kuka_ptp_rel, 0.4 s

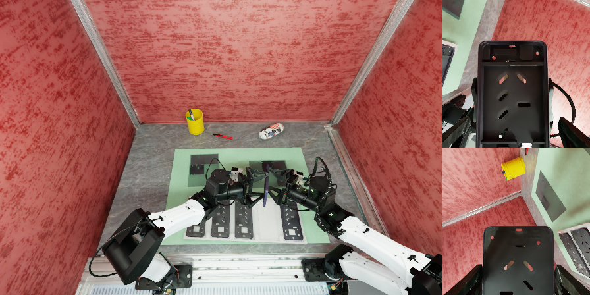R joints 27 58 23 21 -22 106, 275 -98 202, 65 73 -22, -39 7 -92, 74. L joints -44 87 43 35 33 -106, 246 -66 218, 21 -97 -15, 39 -6 92, 94. Camera -86 87 883, 61 -1 -79, -4 -100 -2

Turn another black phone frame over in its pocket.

R: PTP_REL {A1 0.87, A2 -0.45, A3 3.10, A4 -10.59, A5 1.23, A6 -8.84}
R: GRIP(67.0)
L: PTP_REL {A1 6.96, A2 -3.60, A3 -1.80, A4 -2.72, A5 -1.45, A6 14.82}
L: GRIP(94.8)
